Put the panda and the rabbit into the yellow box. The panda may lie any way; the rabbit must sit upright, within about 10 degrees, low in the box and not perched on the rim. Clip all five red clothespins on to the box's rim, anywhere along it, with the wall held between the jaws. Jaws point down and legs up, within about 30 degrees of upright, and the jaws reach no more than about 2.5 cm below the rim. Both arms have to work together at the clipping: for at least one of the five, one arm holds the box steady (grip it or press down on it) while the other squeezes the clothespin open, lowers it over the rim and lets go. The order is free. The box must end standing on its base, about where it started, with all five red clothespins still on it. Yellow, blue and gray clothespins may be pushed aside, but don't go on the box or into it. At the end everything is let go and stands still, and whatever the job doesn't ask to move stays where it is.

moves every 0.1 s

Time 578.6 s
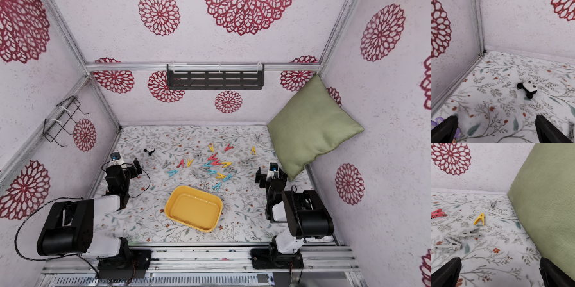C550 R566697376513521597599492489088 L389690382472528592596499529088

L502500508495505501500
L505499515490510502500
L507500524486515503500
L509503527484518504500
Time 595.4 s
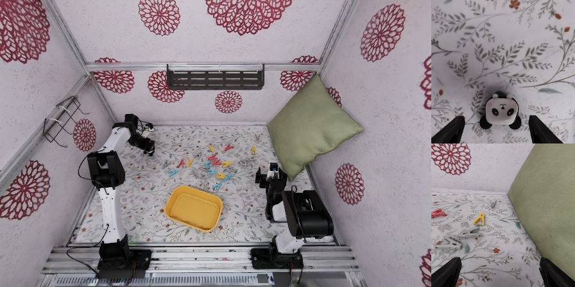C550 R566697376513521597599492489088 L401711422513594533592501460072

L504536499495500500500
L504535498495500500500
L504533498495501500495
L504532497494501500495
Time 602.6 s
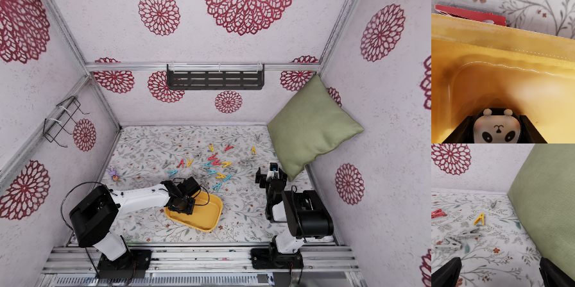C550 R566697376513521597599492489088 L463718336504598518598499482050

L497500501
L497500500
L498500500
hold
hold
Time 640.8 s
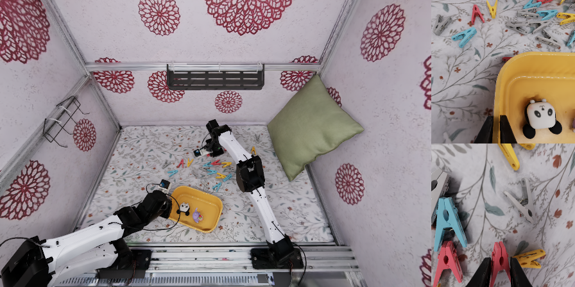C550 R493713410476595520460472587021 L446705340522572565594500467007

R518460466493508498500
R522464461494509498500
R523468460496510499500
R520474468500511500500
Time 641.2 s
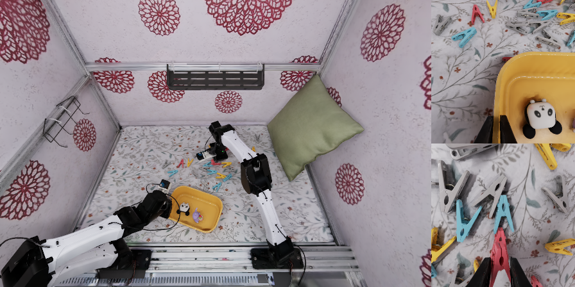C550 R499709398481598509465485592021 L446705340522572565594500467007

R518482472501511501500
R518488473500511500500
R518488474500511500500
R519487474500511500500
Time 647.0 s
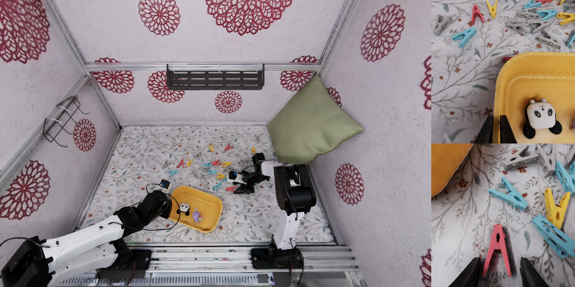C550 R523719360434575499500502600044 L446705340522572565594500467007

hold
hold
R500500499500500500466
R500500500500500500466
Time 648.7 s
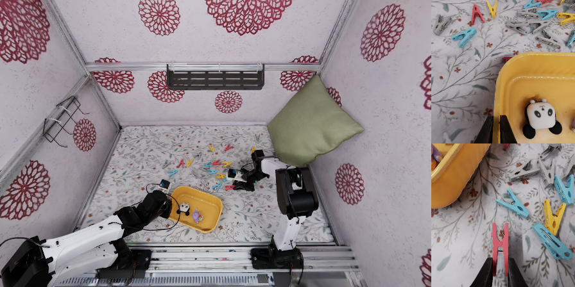C550 R522710359436577497496500600015 L446705340522572565594500467007

R496453488514489484500
R498472482512488480500
R500482482512488478500
R502483486514488478500
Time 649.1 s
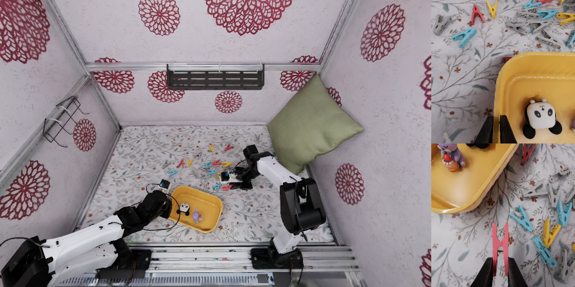C550 R518701354446584497482492598015 L446705340522572565594500467007

R503481489516488479500
R503479492518488479500
R502479493518488479500
R502480493518488479500
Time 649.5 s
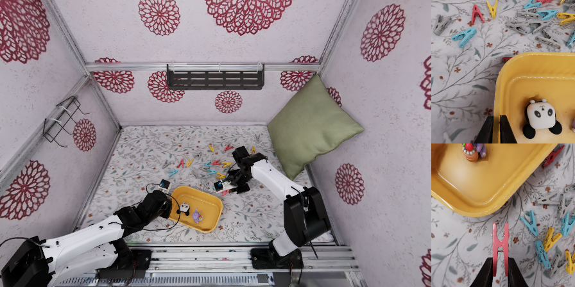C550 R515697347465594501463485591015 L446705340522572565594500467007

R503481494519489479500
R503481494519489480500
R503480495520489480500
R503480496520489480500
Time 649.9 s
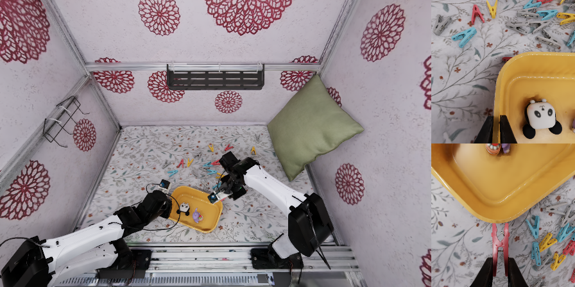C550 R512695341482598509445482582015 L446705340522572565594500467007

R502480497521489481500
R502479497521490481500
R502478498521490482500
R501477499521490482500
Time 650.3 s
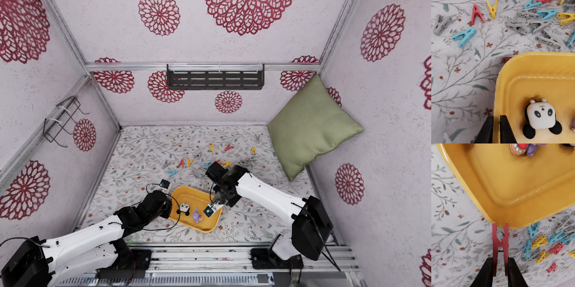C550 R510693336496598519431484570015 L446705340522572565594500467007

R501476499521490483500
R501477499521490483500
R501478499521491483500
R501480498521491482500
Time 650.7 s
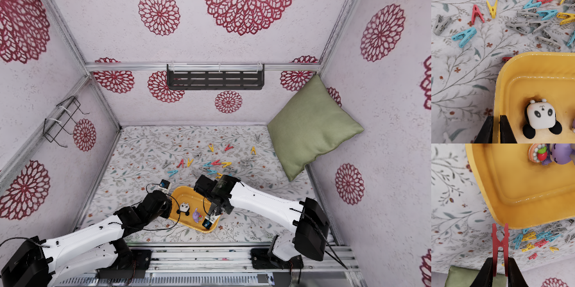C550 R508689331508594533418487555015 L446705340522572565594500467007

R500482499521491482500
R500484499521491482500
R500485499521491483500
R501485504518495488500
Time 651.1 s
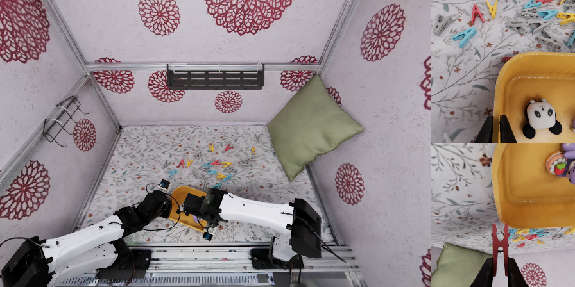C550 R506688326518586547409497541015 L446705340522572565594500467007

R501489506515497491500
R501492508514498494500
R500494507513498495500
R500497505512498495500
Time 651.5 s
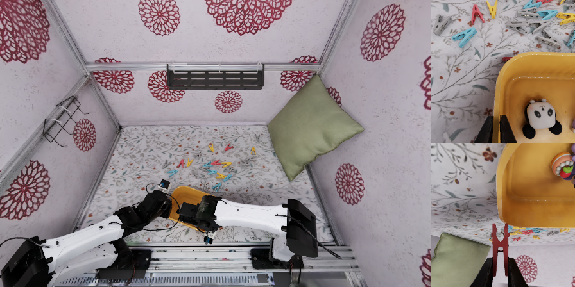C550 R504688325521580556406501535015 L446705340522572565594500467007

R502499506511498495500
R503502507509499496500
R503502508508500498500
R501500508508501499500
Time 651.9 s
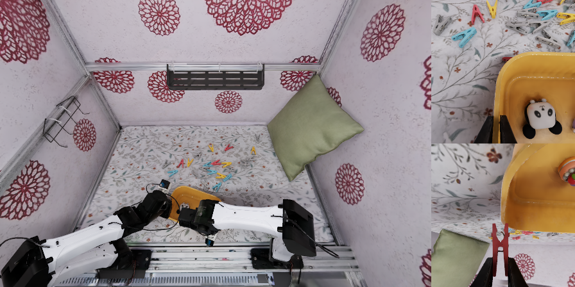C550 R505690325524578558406504533015 L446705340522572565594500467007

R501498508508501500500
R500496508508501500500
R501495508507500500500
R501494508507500500500
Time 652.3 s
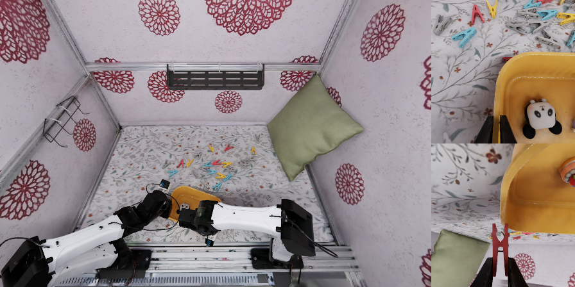C550 R505690325524578558406504533015 L446705340522572565594500467007

R501495508507500500500
R501495506506500500500
R500496504505500501500
R500496503
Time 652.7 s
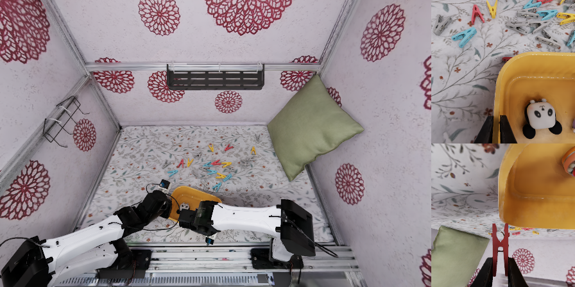C550 R505690326524574562406503533015 L446705340522572565594500467007

R500498501
R500498501
hold
hold
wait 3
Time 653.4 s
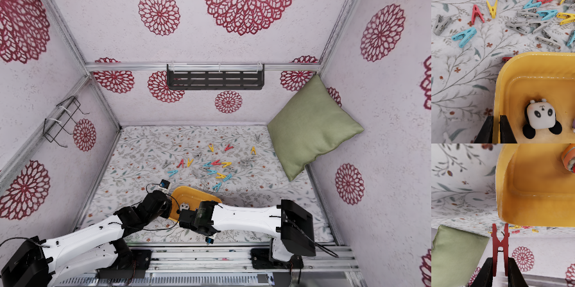C550 R505689327524574563406501533015 L446705340522572565594500467007

hold
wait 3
R500501499499502499500
R499501498499503500500
R499503498499503499500
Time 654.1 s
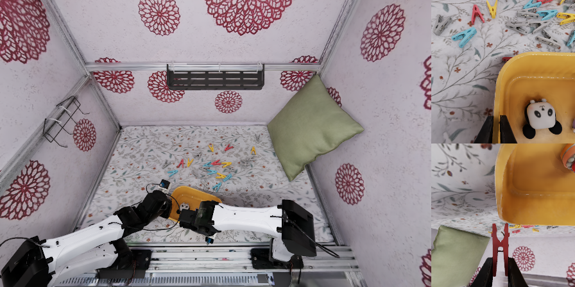C550 R505689327524574563406500534015 L446705340522572565594500467007

R499505498499503499500
R498507498
R498508498
R498508498
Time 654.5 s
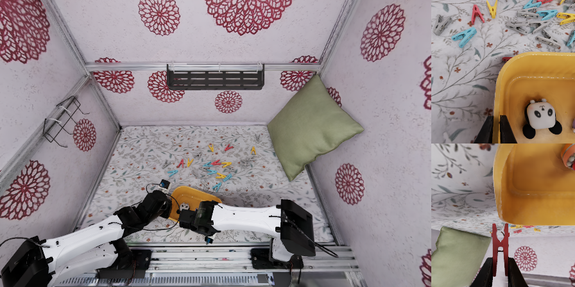C550 R505690327524574563407500536015 L446705340522572565594500467007

R498507498
R498507498
R498507498
R498507498
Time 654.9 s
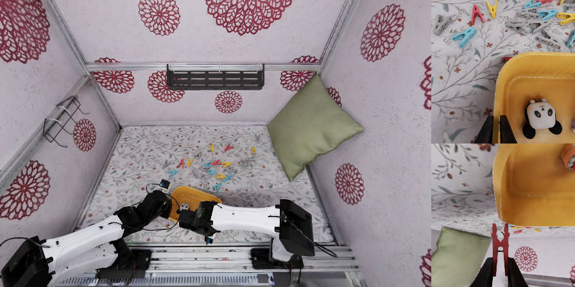C550 R505690327525574563407501537015 L446705340522572565594500467007

R498505498
R499502499
hold
hold
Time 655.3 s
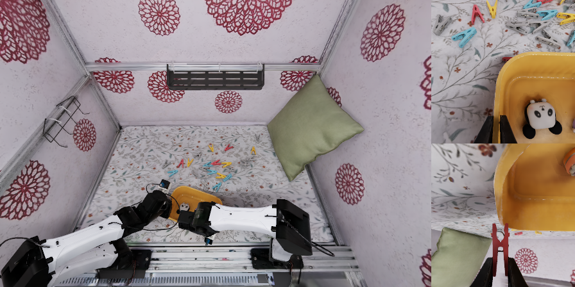C550 R505691326526574562407502537015 L446705340522572565594500467007

hold
R498501500
R498504501
R498505501
R498505501
R499507500
R500508500
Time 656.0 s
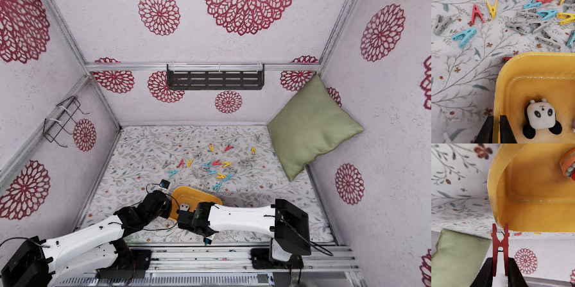C550 R504692326525574562407501537015 L446705340522572565594500467007

R501511500
R502512500
R502512500
R501511500
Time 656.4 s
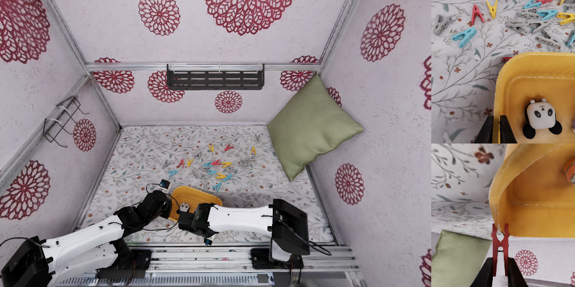C550 R505695326526574562407502537015 L446705340522572565594500467007

R500508500
R500505500
R499504500
R499504500
R499504500
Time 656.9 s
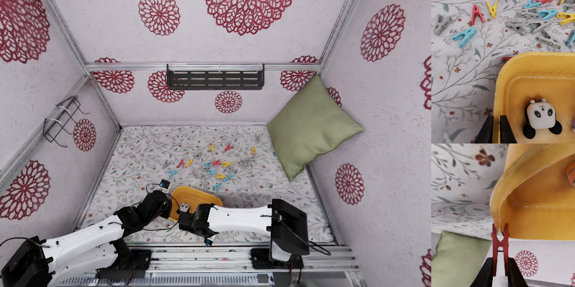C550 R505696326526574562407502537015 L446705340522572565594500467007

R499504500
R499502500
hold
hold
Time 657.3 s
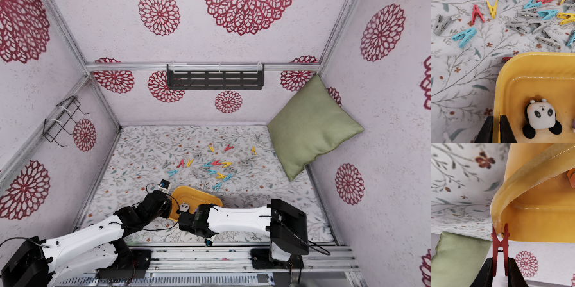C550 R505696326526574562407502537015 L446705340522572565594500467007

hold
R499500500500500501540
R499500500500500501540
R501500500500500500523
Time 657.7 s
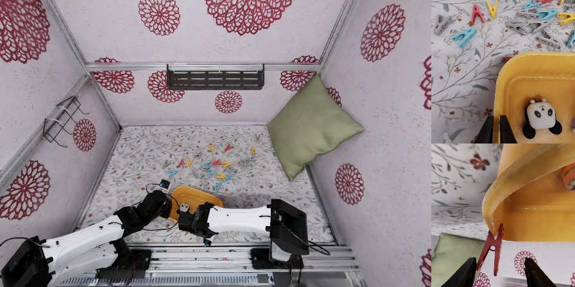C550 R504697326525574562407500537054 L446705340522572565594500467007

R503499500
R503499500
R503499500
R503499500
R501481496
R499464492
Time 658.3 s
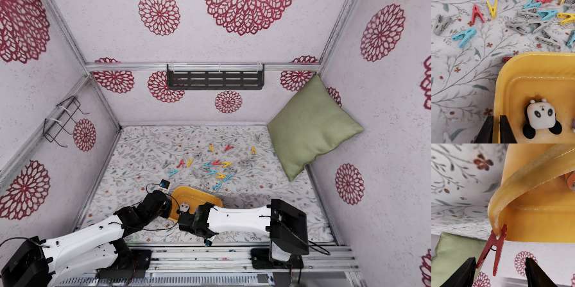C550 R505697326526574562407502537055 L446705340522572565594500467007

R494459498495503504500
R492463506491507509500
R494477512487510512500
R495487514484511513500
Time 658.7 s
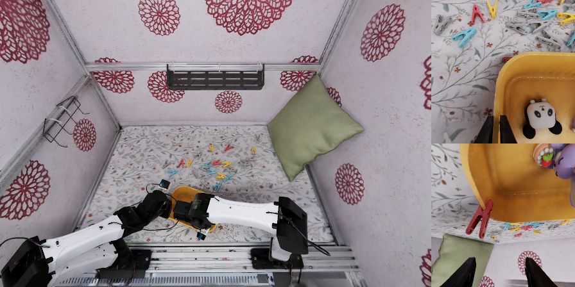C550 R501687328523579557410496542055 L446705340522572565594500467007

R491493513482510514500
R487496512482509516500
R483500512481509516494
R481504512481509516494
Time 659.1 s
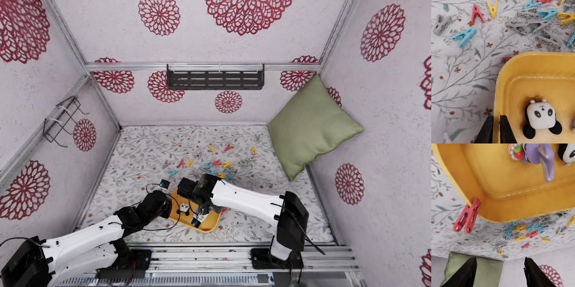C550 R499685334516591538419490557051 L446705340522572565594500467007

R478505514481509517493
R477504514482509518500
R476502515483509520495
R475502515483509520500
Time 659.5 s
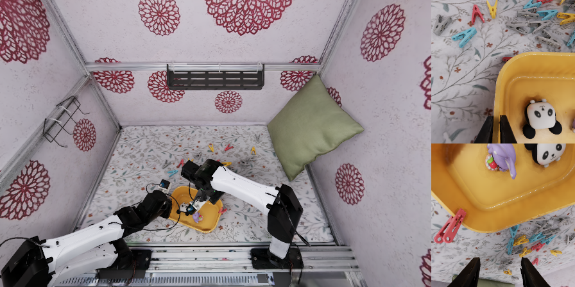C550 R495687339506598521428490569044 L446705340522572565594500467007

R475503516483509521495
R473503516483510521500
R473504516483510522494
R472503516483511522500
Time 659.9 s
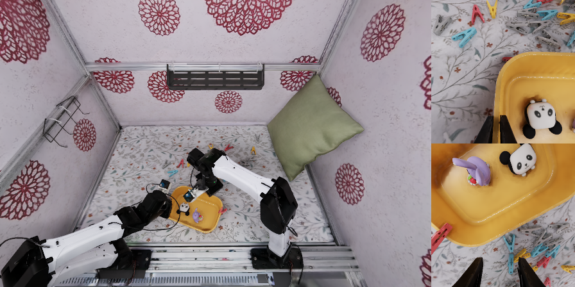C550 R492689343494600506437491577039 L446705340522572565594500467007

R472503517483511522495
R472503518483512522500
R472503518483512523495
R472503519484513523500
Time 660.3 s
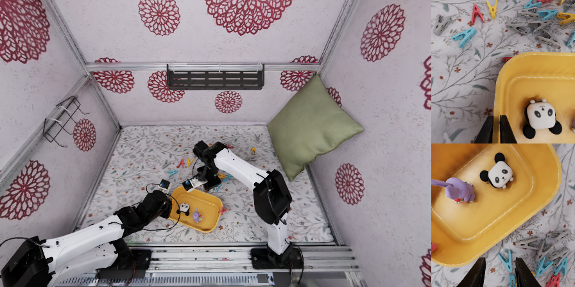C550 R487694349475596490451496587032 L446705340522572565594500467007

R471504520484513523500
R470504521484513523500
R470507521484513524500
R470508522484513524500
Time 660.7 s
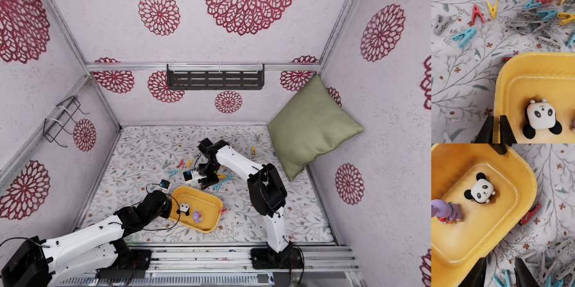C550 R482699354458588480464504593031 L446705340522572565594500467007

R471511521485512523500
R474515517486511521500
R478515514487509518500
R481513510491507514500
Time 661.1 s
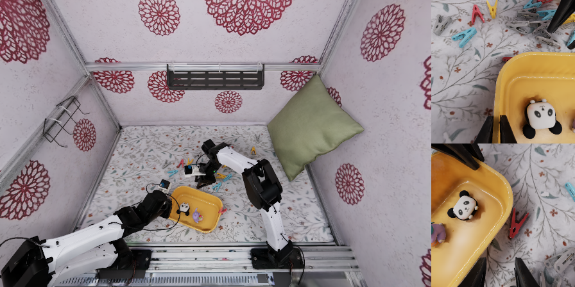C550 R477705358443578475473511596031 L446705340522572565594500467007

R484509509494505512500
R487508506496503510500
R489507505497502508500
R490507505497502507500
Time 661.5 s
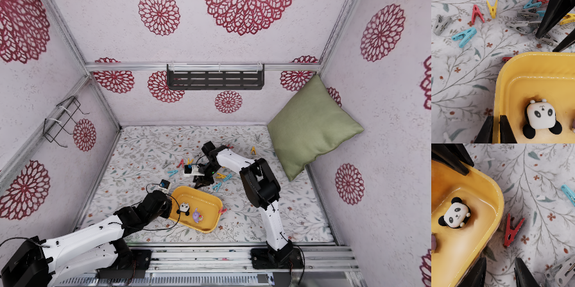C550 R474708359439575475476512596031 L446705340522572565594500467007

R491508504497502506500
R491508504497502506500
R492508503497501506500
R493505503497501505500
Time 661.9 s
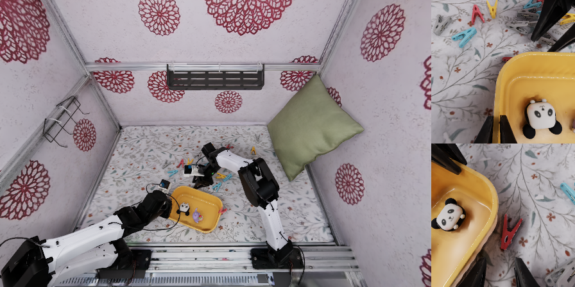C550 R473710360437573475478513597031 L446705340522572565594500467007

R494503502497500505500
R494501501498500505500
R495500501498500505500
R495500501498500505500
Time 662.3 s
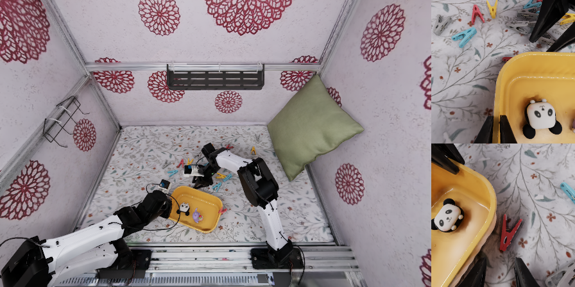C550 R473711360436573475478513597031 L446705340522572565594500467007

R496499501498500504500
R496500501498500503500
R498501501
R499500502
